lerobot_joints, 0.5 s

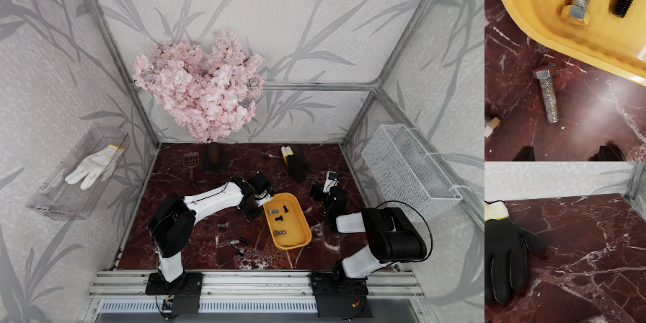R joints 2 91 20 52 11 2, 385 -326 103, 93 -17 -34, -17 -99 2, 92. L joints -48 104 77 -51 3 8, 245 11 97, 11 -19 -98, -84 -54 1, 41. Camera -115 61 880, 63 -1 -77, 0 -100 1
{"right_j1.pos": 1.8, "right_j2.pos": 91.0, "right_j3.pos": 19.5, "right_j4.pos": 51.7, "right_j5.pos": 10.8, "right_j6.pos": 2.4, "right_grip.pos": 100, "left_j1.pos": -48.4, "left_j2.pos": 103.9, "left_j3.pos": 77.3, "left_j4.pos": -50.6, "left_j5.pos": 2.7, "left_j6.pos": 8.1, "left_grip.pos": 44}

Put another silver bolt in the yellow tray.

{"right_j1.pos": 1.8, "right_j2.pos": 91.0, "right_j3.pos": 19.5, "right_j4.pos": 51.7, "right_j5.pos": 10.8, "right_j6.pos": 2.4, "right_grip.pos": 100, "left_j1.pos": -47.4, "left_j2.pos": 101.1, "left_j3.pos": 67.8, "left_j4.pos": -38.0, "left_j5.pos": 1.0, "left_j6.pos": 2.0, "left_grip.pos": 45}
